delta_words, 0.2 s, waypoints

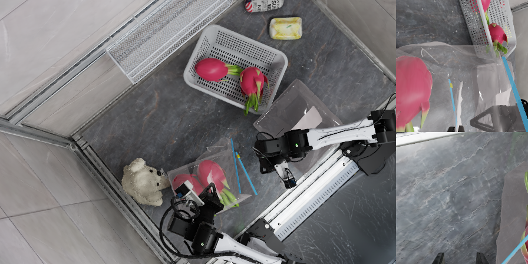R 252 1256 39, -21 88 -43, -86 -37 -34, 28. L 45 1125 -23, 22 59 78, 56 -73 40, 2. Camera 1351, 0 99 14, 100 0 0

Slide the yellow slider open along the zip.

R right 13 up 16 away 2 tipaway 2 ccw 3 tipleft 1 L left 14 up 11 near 3 tipaway 3 tipright 2 close 2
